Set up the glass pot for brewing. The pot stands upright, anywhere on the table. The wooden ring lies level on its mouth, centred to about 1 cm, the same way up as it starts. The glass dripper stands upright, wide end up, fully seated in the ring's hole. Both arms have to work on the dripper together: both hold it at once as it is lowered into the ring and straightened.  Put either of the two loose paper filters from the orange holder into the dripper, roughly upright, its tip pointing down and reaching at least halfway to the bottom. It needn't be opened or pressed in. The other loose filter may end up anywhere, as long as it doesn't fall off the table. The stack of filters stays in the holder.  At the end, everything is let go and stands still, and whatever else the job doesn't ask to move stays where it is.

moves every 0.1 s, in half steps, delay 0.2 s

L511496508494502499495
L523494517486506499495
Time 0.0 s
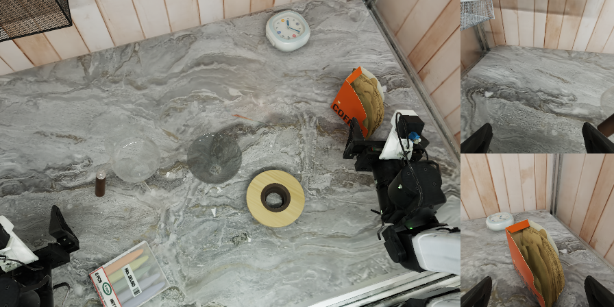C569 R571661328502516599600502498093 L407665281465525590593494537094

L543482532476510500487
L558468547469514500489
L540480534473508501494
L542498524461508501489
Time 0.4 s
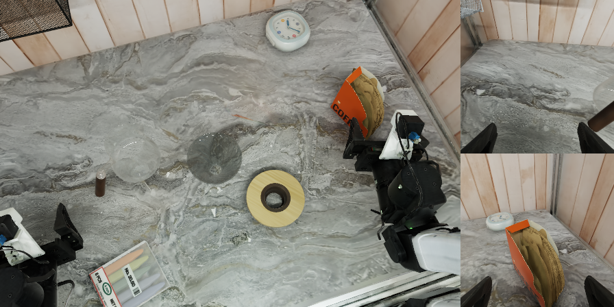C569 R571661328502516599600502498093 L413662285472532590595495532079

L545514521453508501489
L537502519461506503494
L548490527463510503489
L549500523455510504489
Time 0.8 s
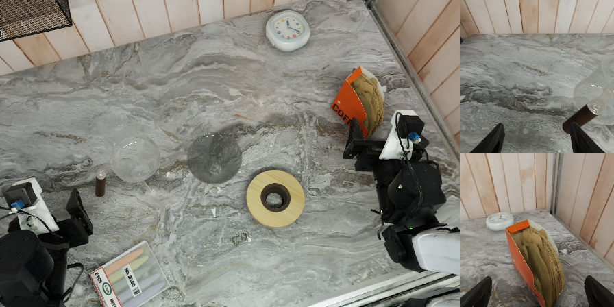C569 R571661328502516599600502498093 L422659292478546586597499525068

L541504520461508503494
L547502521457510502489
L550508517451510503489
L540506516459508503494
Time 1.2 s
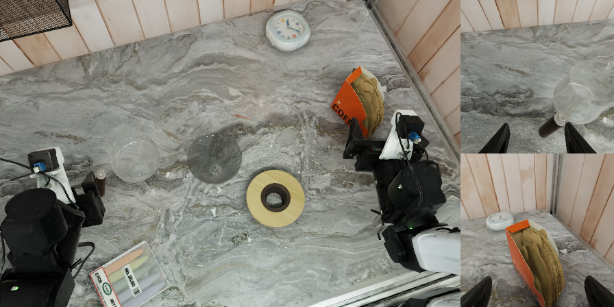C569 R571661328502516599600502498093 L429656297484560579598503518053

L548502517459510503489
L550506513453510501490
L540504514461508501495
L551508511459510501495
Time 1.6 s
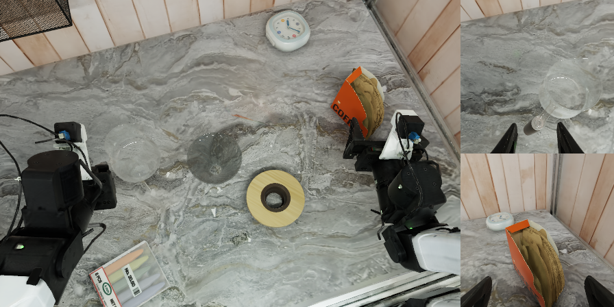C569 R571661328502516599600502498093 L438655304488573567599506511037

L548516503455510500495
L547516509459510501500
L544520502462510499500
L536522490464508499500
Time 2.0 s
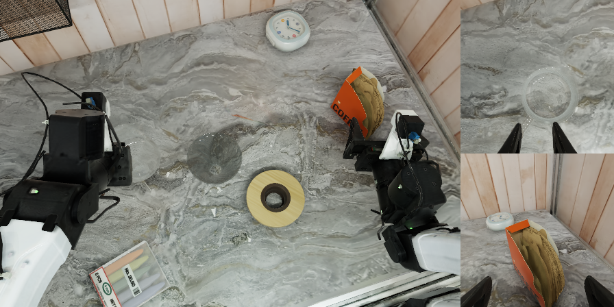C569 R571661328502516599600502498093 L446654311492583556600507503033

L531518496467506500500
L530516493472506499500
L524516490476506500500
L517512485480504500500
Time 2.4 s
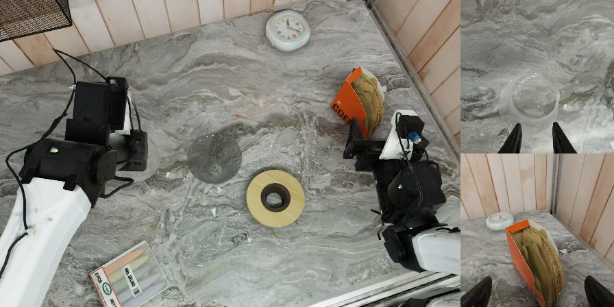C569 R571661328502516599600502498093 L451655313494589545600507498033

L514510488482504501500
L516508491484504501500
L519508495484504501500
L520512493484504501500
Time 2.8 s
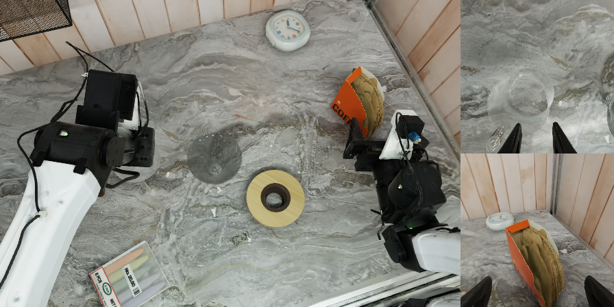C569 R571661328502516599600502498093 L453656314495592540600507496033

L516512493484504499500
L508510487488502500500
L505506487490502500500
L503504486492502501500
